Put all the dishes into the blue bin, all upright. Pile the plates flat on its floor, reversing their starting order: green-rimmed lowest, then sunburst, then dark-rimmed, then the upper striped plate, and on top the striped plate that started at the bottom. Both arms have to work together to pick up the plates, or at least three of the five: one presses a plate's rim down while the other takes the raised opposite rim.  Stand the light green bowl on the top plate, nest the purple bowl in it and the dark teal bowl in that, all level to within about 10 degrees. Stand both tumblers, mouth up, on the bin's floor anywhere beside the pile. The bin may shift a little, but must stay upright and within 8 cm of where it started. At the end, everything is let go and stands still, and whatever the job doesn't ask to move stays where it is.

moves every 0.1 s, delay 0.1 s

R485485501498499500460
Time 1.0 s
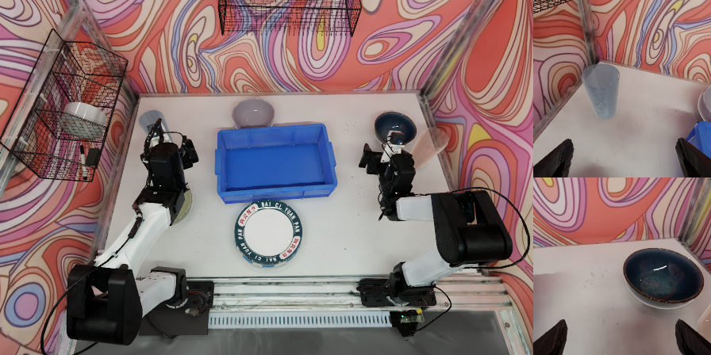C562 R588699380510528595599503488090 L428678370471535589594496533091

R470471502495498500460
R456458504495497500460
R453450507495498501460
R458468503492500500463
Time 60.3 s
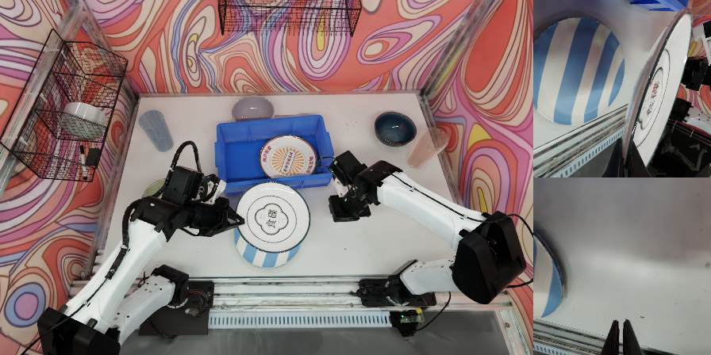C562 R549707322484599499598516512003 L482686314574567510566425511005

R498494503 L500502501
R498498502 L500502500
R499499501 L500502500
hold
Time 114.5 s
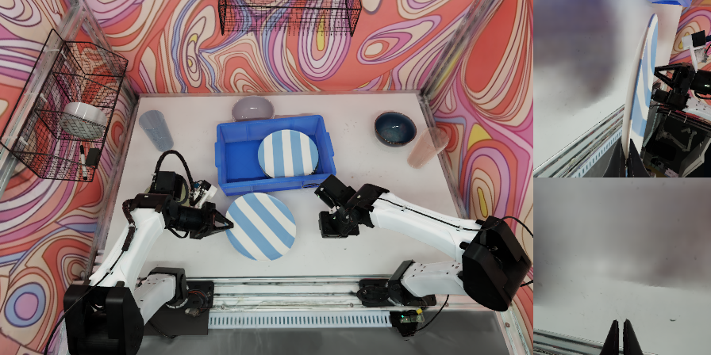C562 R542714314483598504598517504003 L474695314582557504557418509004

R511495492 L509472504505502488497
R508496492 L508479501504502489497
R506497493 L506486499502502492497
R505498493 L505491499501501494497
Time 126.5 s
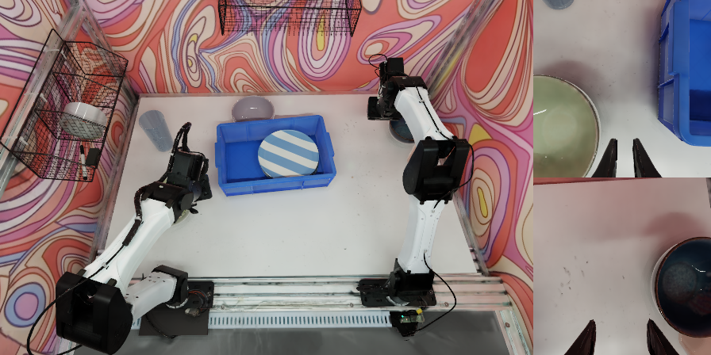C562 R592698409517590541598488484041 L446698346494583555598495518015

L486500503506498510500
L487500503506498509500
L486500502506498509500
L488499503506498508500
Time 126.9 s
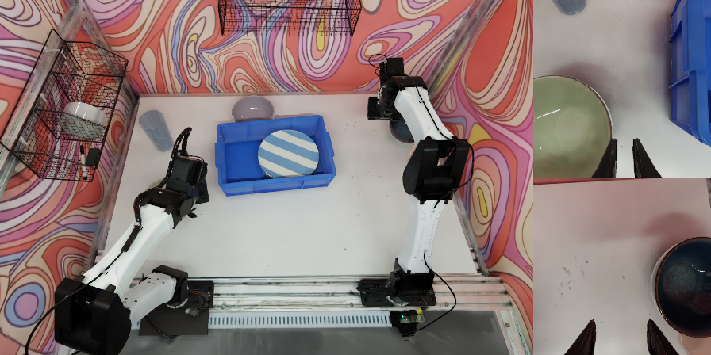C562 R592698409517590541598488484041 L443699345489581557598501518015

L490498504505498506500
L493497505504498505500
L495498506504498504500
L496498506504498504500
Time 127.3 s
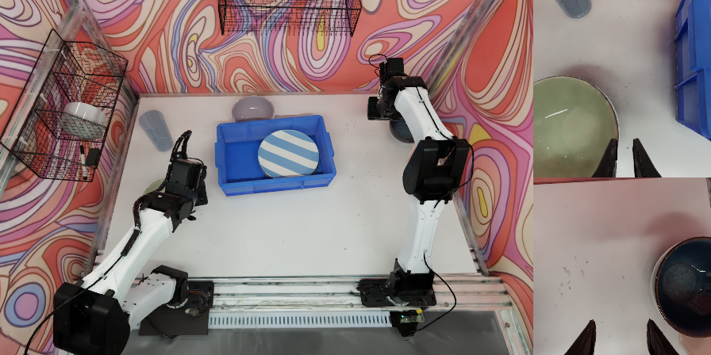C562 R592698409517590541598488485041 L442699344487580559598503518015

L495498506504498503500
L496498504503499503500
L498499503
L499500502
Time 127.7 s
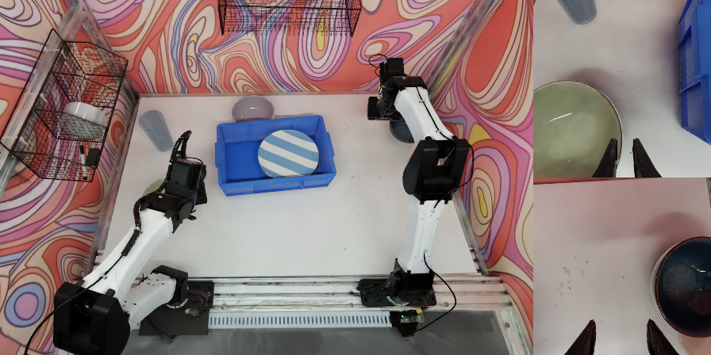C562 R592698409517590541598488485041 L441699345484578561598505519015

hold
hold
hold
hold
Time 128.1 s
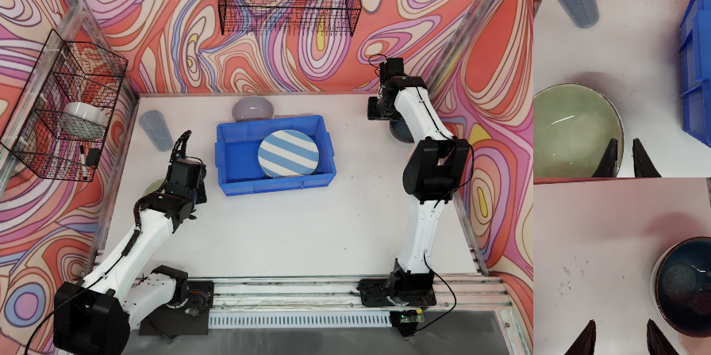C562 R592698409517590541598488485041 L440698346483577562598506520015

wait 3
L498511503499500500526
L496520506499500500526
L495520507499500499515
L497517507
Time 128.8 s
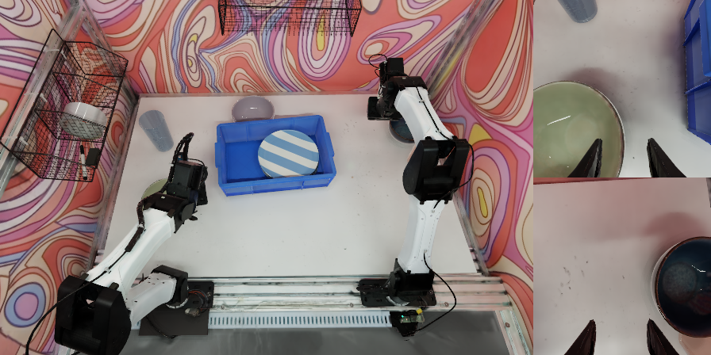C562 R592698409517590541598488485041 L440703346482578559598508519041

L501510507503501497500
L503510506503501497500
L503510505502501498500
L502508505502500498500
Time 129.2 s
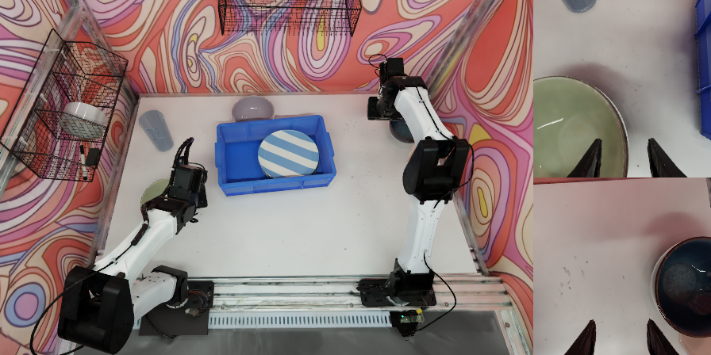C562 R592698409517590541598488485041 L439708346482578559598508519041

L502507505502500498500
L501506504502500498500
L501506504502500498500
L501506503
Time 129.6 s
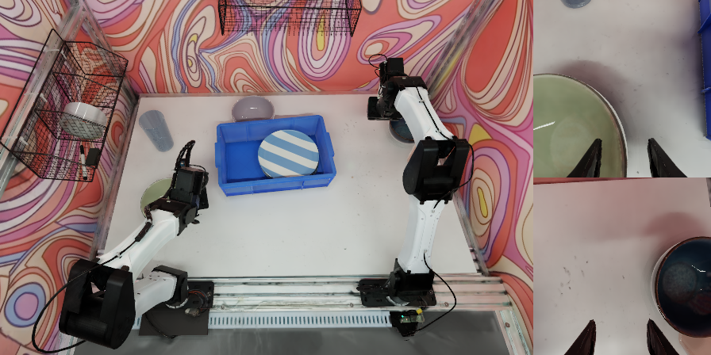C562 R592698409517590541598488485041 L439711347482578560598508519041

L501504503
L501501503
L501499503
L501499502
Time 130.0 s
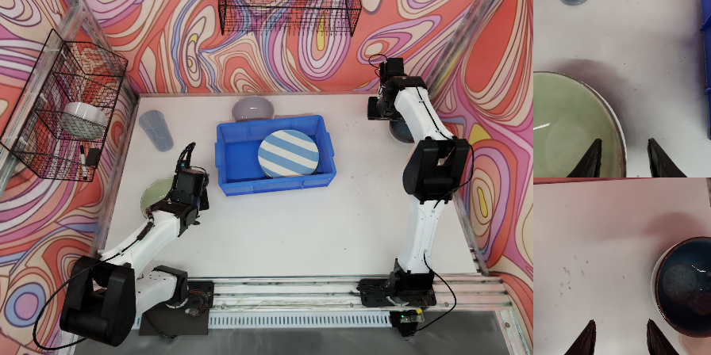C562 R592698409517590541598488485041 L439713347482578560598508519041

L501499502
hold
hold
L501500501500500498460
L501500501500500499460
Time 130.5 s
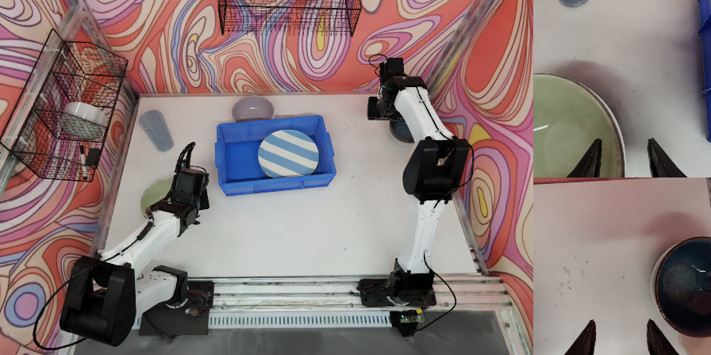C562 R592698409517590541598488485041 L439713347483577561598507519031

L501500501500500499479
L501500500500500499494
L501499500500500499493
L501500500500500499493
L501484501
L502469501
